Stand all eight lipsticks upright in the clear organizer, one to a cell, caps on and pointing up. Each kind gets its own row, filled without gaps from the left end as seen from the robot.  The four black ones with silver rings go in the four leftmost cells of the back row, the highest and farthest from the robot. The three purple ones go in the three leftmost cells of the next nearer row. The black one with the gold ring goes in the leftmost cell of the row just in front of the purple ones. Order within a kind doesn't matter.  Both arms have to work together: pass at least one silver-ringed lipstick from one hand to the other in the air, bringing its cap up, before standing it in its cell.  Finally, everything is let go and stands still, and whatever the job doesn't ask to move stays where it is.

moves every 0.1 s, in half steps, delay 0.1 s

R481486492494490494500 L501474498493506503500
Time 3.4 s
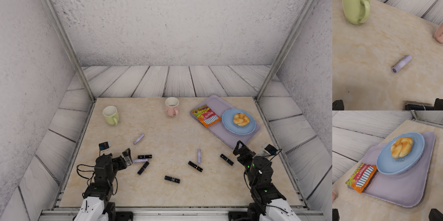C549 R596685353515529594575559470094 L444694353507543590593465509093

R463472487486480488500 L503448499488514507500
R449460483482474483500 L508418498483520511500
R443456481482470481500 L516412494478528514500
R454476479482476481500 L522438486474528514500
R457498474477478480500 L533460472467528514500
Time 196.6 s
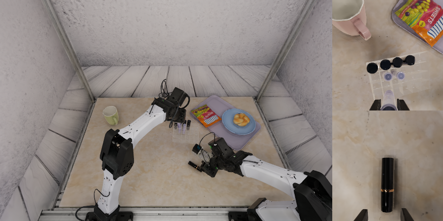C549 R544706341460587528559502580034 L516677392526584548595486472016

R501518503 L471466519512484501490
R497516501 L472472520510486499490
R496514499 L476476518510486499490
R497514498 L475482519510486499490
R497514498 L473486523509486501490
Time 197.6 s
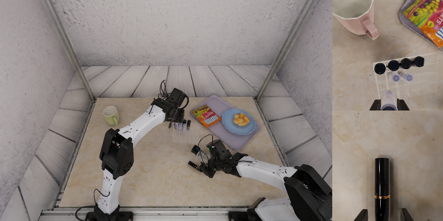C549 R543710343461587530561500579034 L514678393523584549596488475016

R500502493 L482478519510488499490
R500502493 L482478519510488499490
R500502493 L482478519510488499490
R500502493 L482478519510488499490
R500502493 L484478516510490499490
R500502493 L489480512508494498490
R501502496 L494484506506496499490
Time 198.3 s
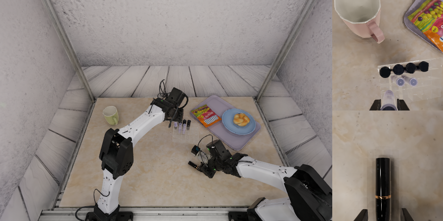C549 R543711342461587530561500579034 L513678395521583552597489478016

L496484502
L497484501
L498484499
L498484499
L498484499
L500484500
L500486500
L500486500
L500486500
L500486500
L500486500
L500486500
L500486500
L500486500
L500486500
L500486500
L500486500
L500488500
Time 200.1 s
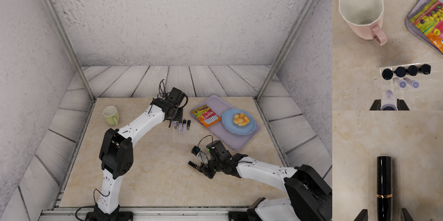C549 R543711342461587529561500579034 L512677396520582553597490480016

L500490500
L500494500
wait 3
L497504501
L493508503499498502490
L491512503
L493518503
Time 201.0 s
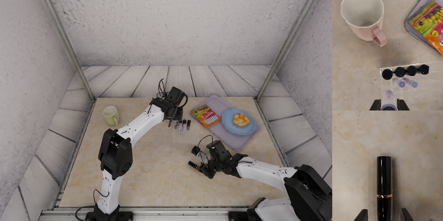C549 R543711342461587529561500579034 L512676396520582554597489480016

L498524503
L501530503
L501534503
L501536503498500499490
L502538501
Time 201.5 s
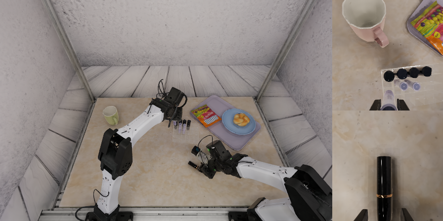C549 R543711342461587529561500579034 L511677397520581555597489480016

L502538501
L505532503
L505530503501500498490
L505532503
L506536499
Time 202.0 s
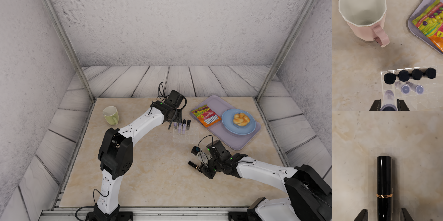C549 R543711342461587529561500579034 L512681397520581555597489480016

L508530498500502500490
L511532495
L512534493500504500490
L513534494
L513530494
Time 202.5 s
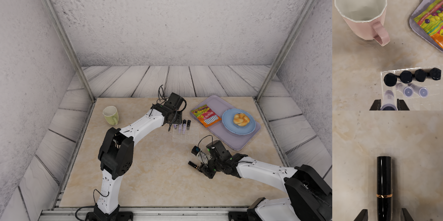C549 R543711342461587529561500579034 L512685397521581555597488481016

L513524494
L512526493
L504528498500502500490
L497528501
L492526504500498500490
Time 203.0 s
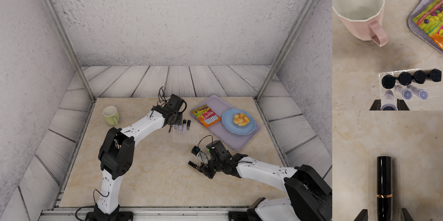C549 R543711342461587529561500579034 L513687398522580556597488480016

L497520505
L496520502
L496524502
L497528498
L497530498
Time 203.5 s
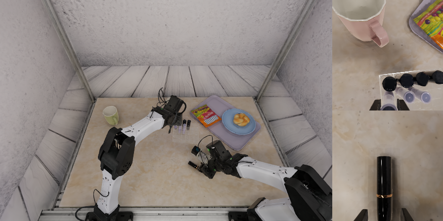C549 R543711342461587529561500579034 L513688398522579557597487480016

L497532498
L497536498
L497530498
L497528498
L497522498
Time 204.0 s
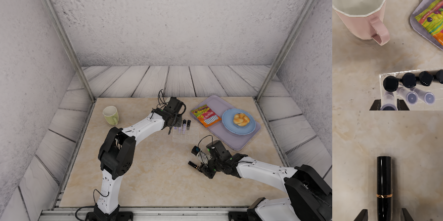C549 R543711342461587529561500579034 L512690398522579557597487480016

L497522498
L497522498
L497524498
L497524498
L497524498
L496524495
L495524497
L497520498
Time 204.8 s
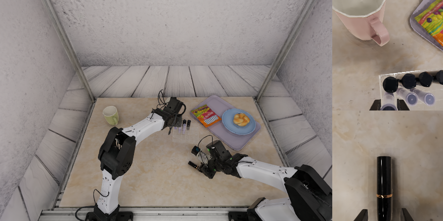C549 R543711342461587529561500579034 L512690398522579558597487480016

L498516499
L498516499
L498516499
L498516499
L498516499
L498516499
L498516499
L498514499
L498516499
L498514499
L498514499
L498514499
L498514499
L498514499
R496512502 L500520500500500500490
R492526504 L500524500
R491538506500498500500 L500530500502500497490
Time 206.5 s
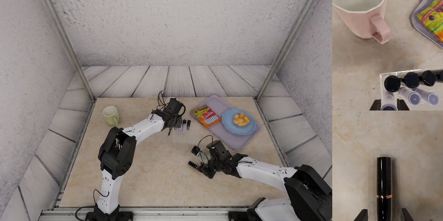C549 R543711342461587530561500579034 L512692398522579557597487480016

R494548506 L502530501
R495546504497498498500 L500530500504500498504
R498538503 L500526500
R501534498496498495492 L499518502503500499514
R508534491494498494492 L497512501502500501510
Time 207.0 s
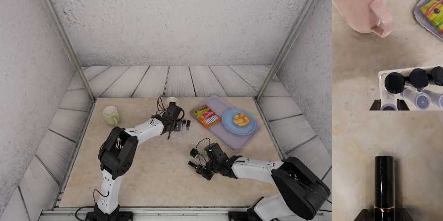C549 R542718342461588529561501579033 L512698397523578558597486480017

R507526493494500494469 L499504502500500500506
R511526491493500493473 L500498500
R510518492494500494482 L500484500503500499500
R506512494496500495482 L500472500505500496500
R502500501501500498482 L501450498509502494500
R498490506504500501490 L503428499513502492500
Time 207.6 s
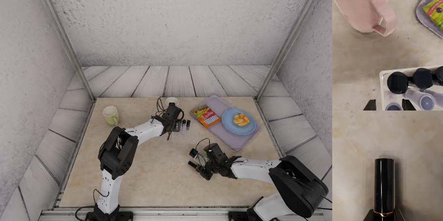C549 R542719343460587529560501580019 L511699397523578559597486480026

R498466506512500508490 L501396491506504487510
R497442505518500512490 L501374484497506483510
R498418503521502523490 L501358462486508478522
R498406503518502531490 L500350442478512476517
R499406502513502538490 L498364405470514473509
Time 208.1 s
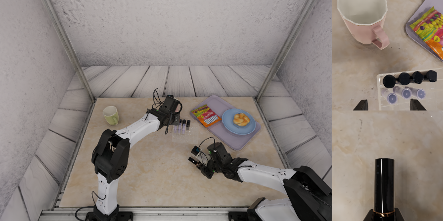C549 R541708344453579539561497579019 L511681397529575560596479480047

R497406501508502542490 L495382381464516474500
R493414503507498540490 L493416373464516478500
R487418506506496538490 L494438379467514481500
R486432507505494532490 L498456395472512484500
R479424517508494534490 L501466400474512485500
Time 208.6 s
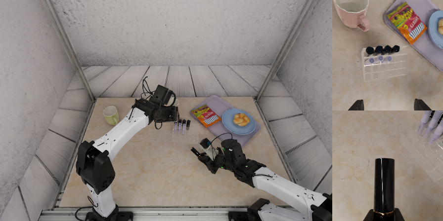C549 R541691345438562547563503578019 L509661381542577547591463479051

R476408529513492538490 L502474403474510485500
R475406534517492535490 L505482410477510487500
R468398548522492536490 L509480415480510487500
R461400558523490537490 L511478418482510488500
R463412559522490536490 L512478428483510489500
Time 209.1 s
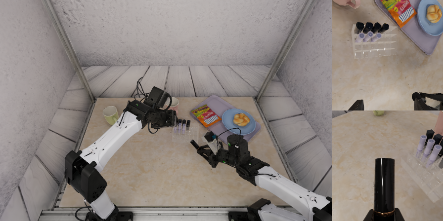C549 R538680350427547549560510580019 L508657368549579538587455481051

R460420567524490535490 L518474437483510489500
R456422574527488535490 L522474445483510489500
R456424574528488533490 L522472452486508488500
R461426570529488532490 L521470468491508489500
R465428561529490529490 L519474482494506491500
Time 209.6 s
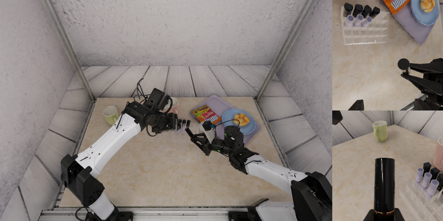C549 R531673362418530549555513583019 L510655361553579530585450483051

R469434554527490525490 L518478488496506492500
R475442546523492523490 L517484492496506495500
R483452532519494518490 L516492491495506497500
R488458528516496513490 L516496494495506497500
R490460527514496512490 L515498496495506497500
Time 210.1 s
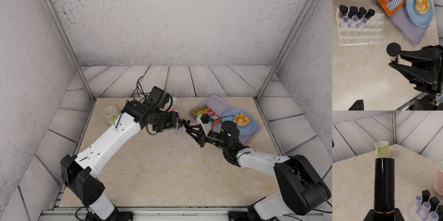C549 R526668369414516548550511586019 L511652361555578531584448483051

R488464528513496509490 L517498497495506497500
R490470527510496507490 L517496499495506497500
R491474525507496507490 L517494499495508497500
R491474525507496507490 L516494498498508496500
R492478523507498507490 L515494496497506498500
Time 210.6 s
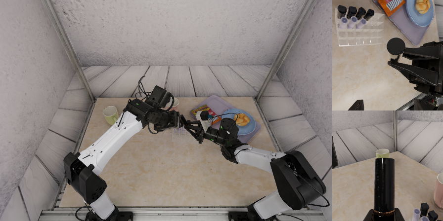C549 R524664372412511547548509587019 L512653362555578530584448483051

R495484518507498504490 L512494493497506498500
R497486515507498504490 L512494493497506498500
R498486513505498503490 L510496492497506498500
R498488513 L510496492497506498500
R498488513 L510496492497506498500
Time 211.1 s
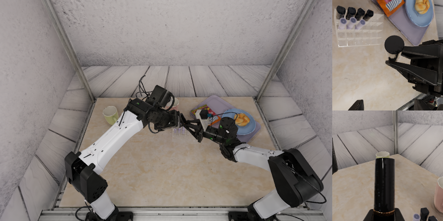C549 R523663373412509546547508588019 L513653362555578530583448483051

R500488514 L511496491497506498500
R500490514 L511496491497506498500
R500490514 L508496491497506498500
R500490514 L507496493497506498500
R500490514 L507496493497506498500
R500490514 L507496493497506498500
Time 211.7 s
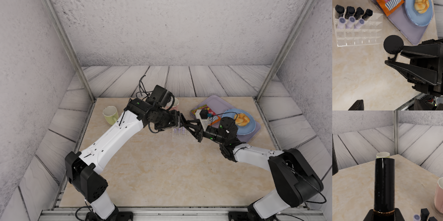C549 R523663373412509546547508588019 L513653362555578529583447483051

R500490514 L507496493
R500490514 L507496493
R501492510 L506496494
R501496506 L506496494
L506498494
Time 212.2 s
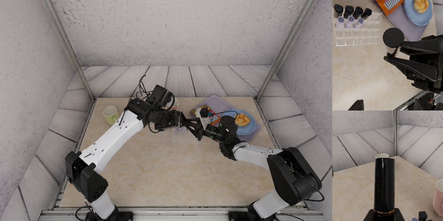C549 R523662375412508546547508588019 L513653362556578528583447483051

L506496494
L506496494
L506496494
L506498494
L504498493
L504498493
L506498494
L506498494
L506498494
L508504520498502499500
L512510544
L518514563
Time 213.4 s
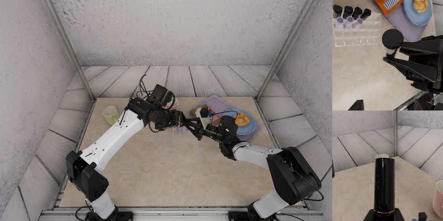C549 R523662375412507546547507588019 L514653364556578528583447483051

L520516561501502498500
L521510545
L519502532502504497500
L519494529505504496500
L516494527504504498500
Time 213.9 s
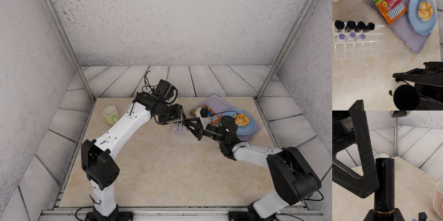C549 R523662375412507546547507588019 L517657374555579528583447485051

L512498522
L509500518501504498493
L507502512500504500493
L509502501500506500479
L513500494500508500483
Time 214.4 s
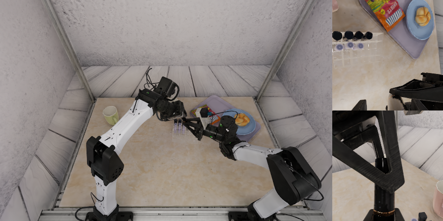C549 R523662375412507546547507588019 L518657379556578529583446484041

L514500490500508500491
L508502491499506502471
L506502492499506502471
R502496501 L498506496501502503481
L499508494499504504481
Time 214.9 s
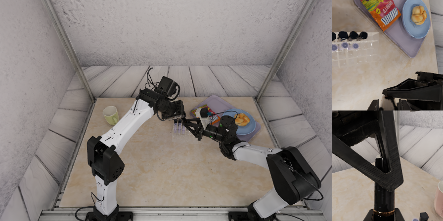C549 R523662374411507545546508589019 L520656378558577528582445482019

L499508494499504504481
L499508494
L499508494
L499508494
L499508494
L499508494
L498508496
L498508496
L498508496
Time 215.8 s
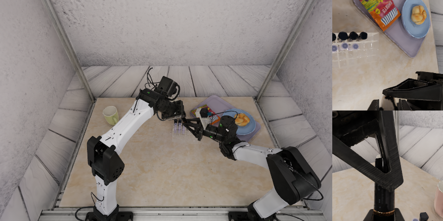C549 R523662375411507545546508589019 L520656378558577528582445481019

L498508496
L498508496
L497506498
L497508498
L497506498
L498506496
L497506498
L497506498
L498506496
L497506498
L497506498
L498506496
L497506498
L497506498
L498506496
L497506498
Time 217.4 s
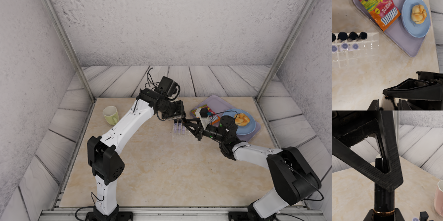C549 R523662374411508545546508588019 L520656378558577528582446480019

R500498500500500500520 L497506498
R500500500500500500520 L498506496
R500500500500500500517 L498506496
R496506495
R513508484497494498500 L502494504
R531508475497494498500 L502494504
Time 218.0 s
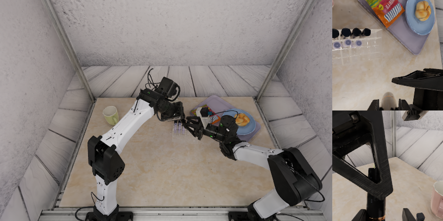C549 R523661375412507548548507587038 L519657377556579526583447481019

R559512469497502498500 L503494502
R578528465495508497500 L504492505
R558542467491504496500 L504492505
R555550482491506496500 L499494519508496503490
R557554494491508496500 L495496530514494512490
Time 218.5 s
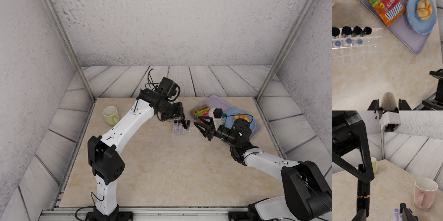C549 R537657373418504557557505582038 L519658377555579526583448482019

R562556500491510496500 L492496538519492515490
R563550506492510497500 L492502541523492520490
R563544510494512498500 L491508539527492525490
R547540505494506498500 L494506534523492520490
R544544505494506498500 L495514533525492524490
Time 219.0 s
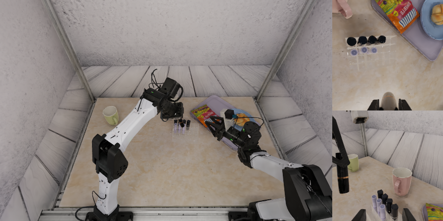C549 R552661378428505569569506572038 L517661381543584533590461480019

R548548508494508498500 L494520534528490526490
R553554511491510499500 L497532534532488531490
R553558514488510499500 L497542534533488534490
R542556506488506499500 L497542534534486532490
R532552499488502499500 L496538536533486527490
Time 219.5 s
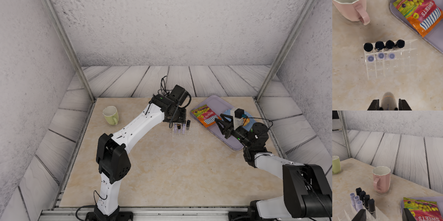C549 R565662382437503578578504562038 L516669383524586545596484479019

R514550493488496499500 L495522533528488516490
R506548492488494499500 L494516534521490509490
R501550491488492499500 L494508534516490501490
R499550490487492501500 L495510533511492498490
R498552489486492500500 L497514527508492498490
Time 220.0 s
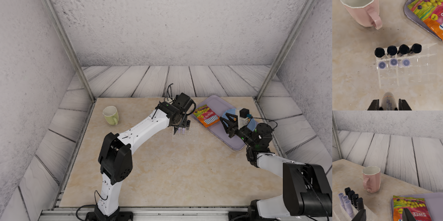C549 R570662384442502581581504558038 L514676385513584553598498480019

R494552487486490500500 L497514527506492499490
R493550488486490500500 L493514524506492499490
R494552487486490500500 L491512525504492498490
R494552487486490500500 L491510525507492497490
R492552487486490500500 L494504523507492497490
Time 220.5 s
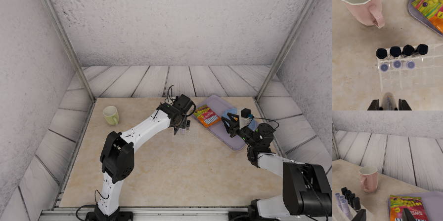C549 R572662384443502582582504556038 L514679387511585552598499481019

R489550488486488500500 L498502518507494497490
R487550487486488500500 L499500516506494494490
R487550487486488500500 L499496516506494494490
R484550487486488500500 L499496516506494494490
R484550487486488500500 L499494516506494494490
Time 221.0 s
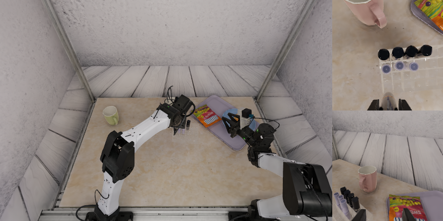C549 R573662384444502583583504556038 L513681388510585552598500482019

R484550487486488500500 L499494516506494494490
R484550487486488500500 L499494516506494494490
R484550487486488500500 L499494516506494494490
R489544488488490499500 L499494516506494494490
R491528492493492500500 L498496513505494496490
R494512494 L499498509504496498490
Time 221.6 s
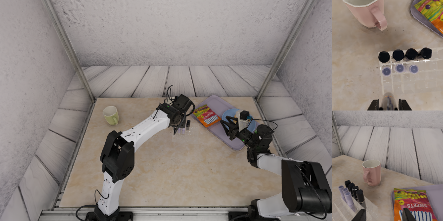C549 R572668383441506580581507559038 L513680389510584554598499483019

R498504496
hold
hold
hold
hold
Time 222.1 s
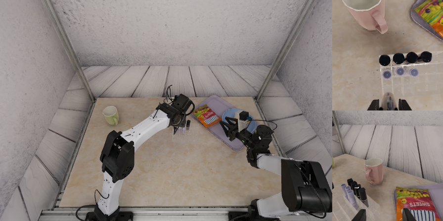C549 R571668382440507579580508560038 L513680390511583555599499483019

hold
hold
hold
hold
L497504501
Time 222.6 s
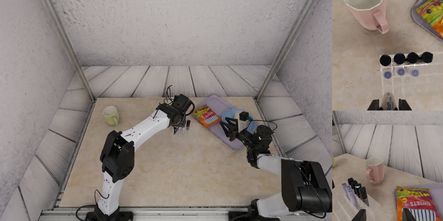C549 R571669382439507579580508560038 L513680390510583555599498484019

L496510502
L492514504499498502490
L493512507
L494512508
L497516508501498498490
L499520504
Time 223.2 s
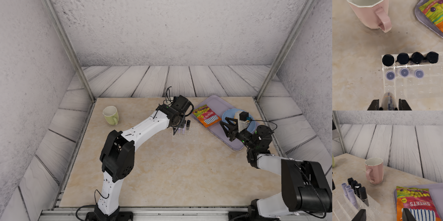C549 R571669382439507579580508560038 L512683390509583555599499485019

L503518507
L503516507
L504512508
L503514507502500497490
L501516506
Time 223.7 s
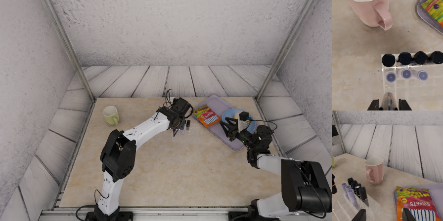C549 R571668382439507579580507560038 L512686391509583555599498486019

L501518506
L503514507504500498490
L504510508505500496490
L504510505
L504508505
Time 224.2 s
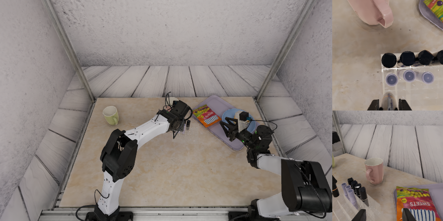C549 R571668382439507579580507560038 L512690391510583555599498486019

L503506507
L502512504504500498490
L502516504
L502516504504500498490
L503506507
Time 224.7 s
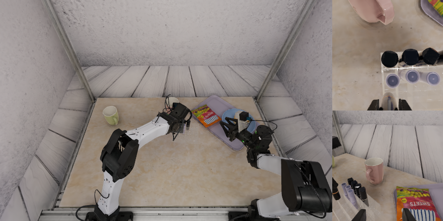C549 R571669382439507579580507560038 L512693391510582556599498486019

L504502505
L504496505
L502496504
hold
hold
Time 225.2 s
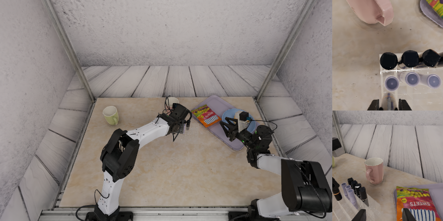C549 R571669382439507579580507560038 L512694391511581557599497486019

hold
L500502500
L500506500
L501506503
L502502504501500498490
L502502508502500497490
L502504511503500495490
